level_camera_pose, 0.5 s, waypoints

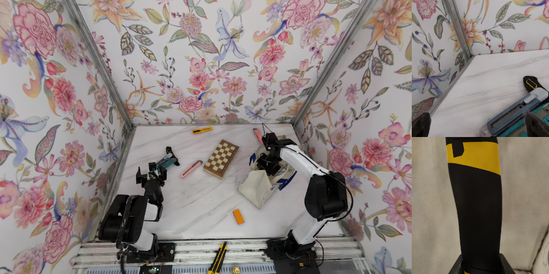R 303 810 432, -8 100 6, 69 10 -72, 33. L -278 778 435, -37 10 92, 91 24 34, 96. Camera 899, 1 77 63, 100 -1 0
R576702358492600506569510428033 L430695359463510592591524534096

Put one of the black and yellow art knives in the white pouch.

R576702358492600505569509428046 L430694359
